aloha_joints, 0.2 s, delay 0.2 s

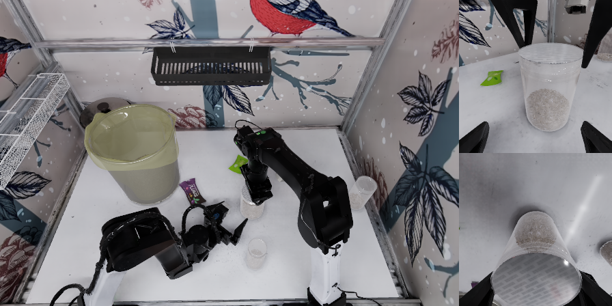R joints 27 113 101 -78 0 101, 339 -137 125, 1 1 -100, -97 -26 -1, 84. L joints -58 123 36 80 -18 0, 290 -68 69, 76 -64 -12, -64 -77 -3, 95. Camera -128 -56 873, 65 0 -76, -1 -100 -1
[-1.019, 2.154, 0.633, 1.394, -0.318, -0.007, 1.00, 0.467, 1.970, 1.768, -1.361, 0.007, 1.761, 0.89]

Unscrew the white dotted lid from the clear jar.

[-1.017, 2.236, 0.753, 1.384, -0.316, -0.014, 1.00, 0.467, 1.970, 1.769, -1.359, 0.006, 1.761, 0.71]
